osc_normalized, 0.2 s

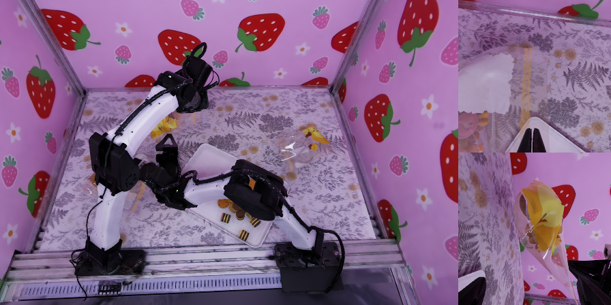R 334 126 152, 99 1 -15, 15 -4 99, 88. L 463 41 218, 56 -4 -83, 6 -99 9, 2. Camera -182 -36 913, 54 -4 -84, -4 -100 2

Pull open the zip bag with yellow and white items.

[-0.007, 0.058, 0.000, -0.047, -0.031, 0.031, -0.99, 0.000, 0.000, 0.000, 0.000, 0.000, 0.000, 1.00]
